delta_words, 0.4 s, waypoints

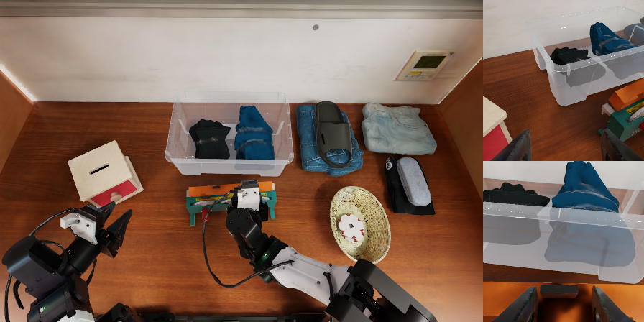R 19 688 280, -6 35 94, 100 -5 8, 33. L -280 601 190, 39 27 88, 92 -1 -40, 45. Camera 820, 1 88 47, 100 -1 0

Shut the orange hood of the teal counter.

R left 11 up 54 away 31 tipnear 24 cw 2 tipleft 3 close 4 L right 0 tipaway 0 open 1
